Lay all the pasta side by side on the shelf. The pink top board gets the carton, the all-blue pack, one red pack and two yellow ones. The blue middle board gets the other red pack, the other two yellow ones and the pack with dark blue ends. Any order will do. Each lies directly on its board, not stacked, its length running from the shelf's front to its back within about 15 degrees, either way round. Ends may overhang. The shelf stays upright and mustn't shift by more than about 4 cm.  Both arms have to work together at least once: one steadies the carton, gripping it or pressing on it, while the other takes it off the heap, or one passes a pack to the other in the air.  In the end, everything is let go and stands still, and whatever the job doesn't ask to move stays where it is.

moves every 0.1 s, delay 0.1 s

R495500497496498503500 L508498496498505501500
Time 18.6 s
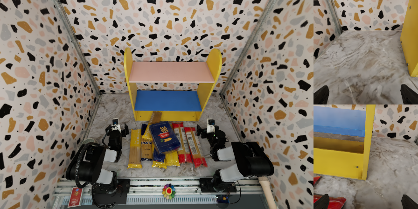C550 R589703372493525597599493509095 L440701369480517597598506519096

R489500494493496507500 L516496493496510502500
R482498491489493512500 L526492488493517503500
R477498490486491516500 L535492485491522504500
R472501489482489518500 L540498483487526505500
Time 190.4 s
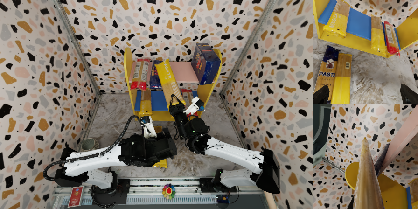C550 R523613361480474595537588532022 L510646326517547587590457506095

R526464519497511527490 L504555507486503516500
R523464525495512527490 L503561510484502517500
R523467518498511525490 L501552506486502516500
R520470517498510525490 L500553504486503515500
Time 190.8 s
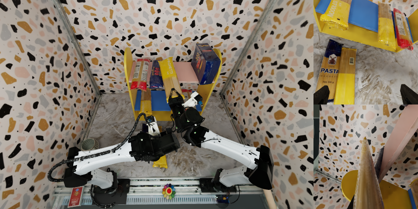C550 R523611369489482598530593520022 L513657330513556582593465509095

R515472517497510525490 L498555504485503515500
R511469522497510526490 L495562506484503516500
R512465513500508525490 L495553503486503515500
R513465508502507524490 L494554501485503514500
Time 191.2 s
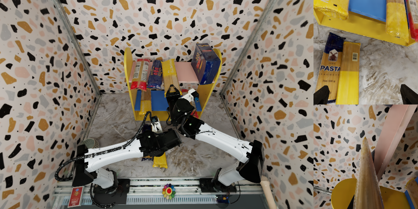C550 R522614378499493600524597507022 L515669334509564576596473511095

R511465506503506523490 L494555501485503513500
R508466509503506523490 L491562502484503515500
R508467506504506521490 L490555499485503514500
R511467501506505518490 L490554498485503514500
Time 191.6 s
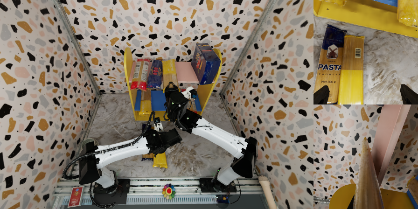C550 R521614382503500600518598500022 L516681336506571570597480511095

R513465496508504517490 L489551497485503513500
R513465495509504515490 L487554497485503513500
R513465495509504515490 L486552495485502513500
R513465495509504514490 L486542493487502512500
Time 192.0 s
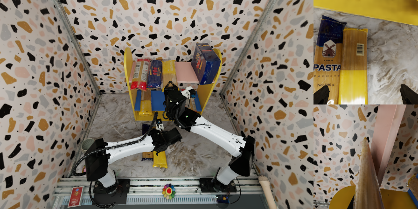C550 R521614383503501600516599499021 L516691338504577564598486511095

R513466495509504514490 L486536493488502511500
R513467495509504514490 L484534492488501510500
R512469495509503513490 L483534492489501511500
R511473495508503512490 L482533490489501511500
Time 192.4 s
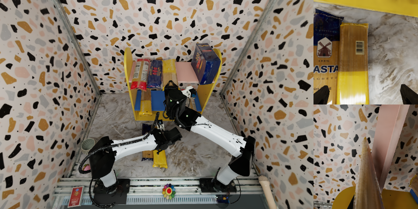C550 R522611382504499600512599500021 L517696340504579561599488510095

R508477496507502510490 L482532490489501511500
R507480496506501508490 L481531490489500511500
R505483497505500506490 L481531490489500511500
R503488497504499505490 L480531489489500511500
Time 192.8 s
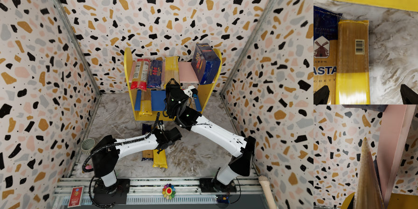C550 R524607382508496600506600504021 L517700340503581559599490509095

R502492497502499503490 L480527489490500510500
R502494498 L480524488491500510500
R501496498 L480522488491500510500
R501498498 L480521488491500510500
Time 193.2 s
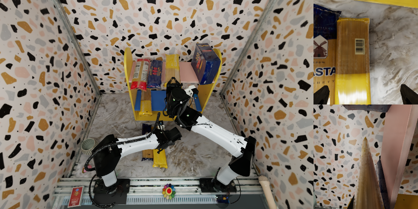C550 R524605382508494600503600506021 L517701341503581558599490509095

L480522487491499510500
L480522487491499510500
R498503501 L481519488492499509500
R497504501 L484512490494499507500
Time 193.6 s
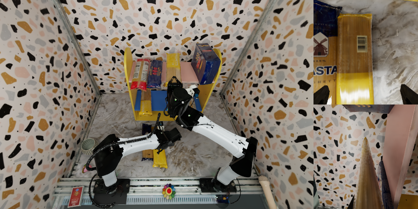C550 R525604381508493599502600507021 L515705339499584555599495509095

R497504501 L489505494496499504500
R497504501 L494502497498499503500
R497504501 L497501498
R497504501 L499500500
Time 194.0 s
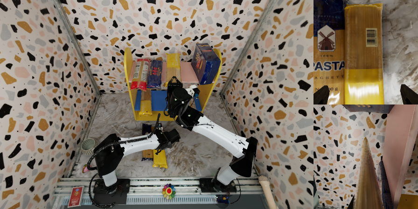C550 R525604381508493599502600506021 L512707337495586551600500510095

R498503501
R498502501 L502498501
R499502501 L502498501
R499502501 L502498501
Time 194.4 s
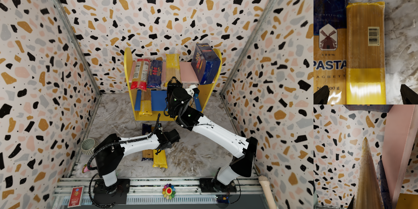C550 R524605381507494600503600506021 L512707337495586551599500510095

L502498501
L502498501
L502498501
L502498501
L501498502
L501498502
L501498501
R502511510498499499490 L505511503501502499500
R504520518495498499490 L508523506
R503527521494497499490 L506536508
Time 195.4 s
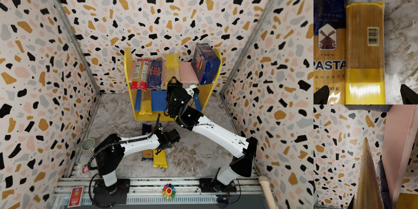C550 R524605382505494600502600506021 L513708338496585552599499510095

R503533521493498498490 L502545507
R499535515493498498490 L498539507
R495538511493498497490 L500530508
R494533508493499497490 L503517507
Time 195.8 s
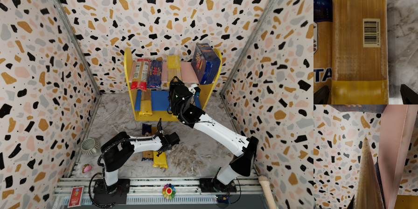C550 R527610386504498600501600502021 L513720339494586551599500510095

R496525507495500497490 L504511504
R499518506497501498540 L511509504
R501514505498502498540 L518509504
R502514505498502498540 L526508504
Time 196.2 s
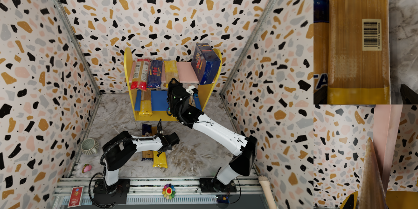C550 R525611387502499600499600501059 L513721341492585552599503510095

R502520505496502495536 L530506503499502496500
R502522505494502494529 L527505500499502495500
R500525504493502493513 L518503497499502494500
R499525503493501493500 L508503495498502495500
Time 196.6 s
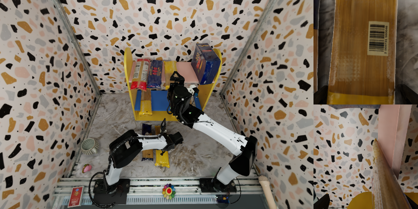C550 R526610387503497600497600503094 L518723343492584553599503509095

R498523503494501493500 L502503495498503495500
R498517502495501494500 L499504495498503496500
R498510501497501497500 L499504495498503496500
R499507501 L500505494498503497500
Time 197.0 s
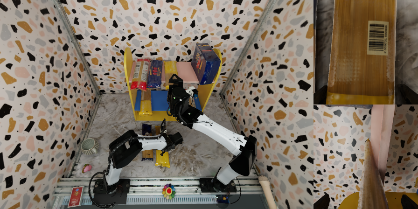C550 R526615388503502600502600498094 L518723342494584554600502509095

R498506501 L500507494497503497500
R498507501 L499508494497503497500
R498509501 L499509494497503498500
R498507501 L498511495496503499500
